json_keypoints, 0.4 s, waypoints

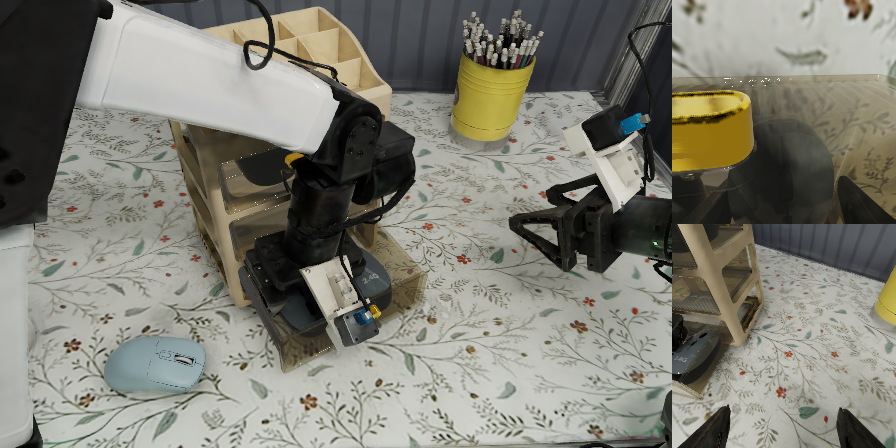R 250 -219 135, 69 59 -42, 64 -77 -3, 72. L 208 57 39, 0 18 -98, -49 86 16, 69. Camera -133 30 497, 71 -3 -70, -4 -100 1
{"right": {"points": [167.1, -289.6, 186.4, 220.6, -183.7, 136.9, 279.1, -254.6, 134.0]}, "left": {"points": [208.2, 35.2, 156.8, 186.7, 94.8, 45.6, 230.1, 18.5, 31.8]}}

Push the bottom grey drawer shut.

{"right": {"points": [86.6, -179.6, 178.6, 159.4, -83.0, 135.1, 205.6, -162.8, 132.9]}, "left": {"points": [162.9, 74.8, 248.0, 143.4, 103.8, 125.1, 205.3, 41.6, 132.1]}}
